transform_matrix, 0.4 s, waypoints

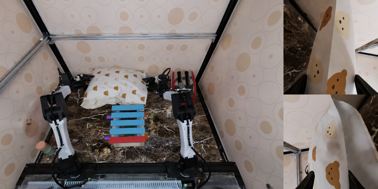R 592 -87 133, 64 73 -25, -19 -17 -97, 55. L 589 311 151, 55 -81 -21, 18 -13 97, 80. Camera -151 -56 866, 64 -1 -76, -1 -100 0
right matrix: 0.747 -0.189 0.637 0.592 -0.664 -0.172 0.728 -0.087 -0.029 -0.967 -0.254 0.133; gripper: 0.055
left matrix: 0.818 0.180 0.547 0.589 0.571 -0.134 -0.810 0.311 -0.072 0.975 -0.212 0.151; gripper: 0.080

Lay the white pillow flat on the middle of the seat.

right matrix: 0.767 -0.161 0.622 0.583 -0.642 -0.157 0.751 -0.072 -0.023 -0.974 -0.224 0.193
left matrix: 0.823 0.130 0.553 0.584 0.567 -0.136 -0.813 0.296 -0.030 0.982 -0.186 0.216
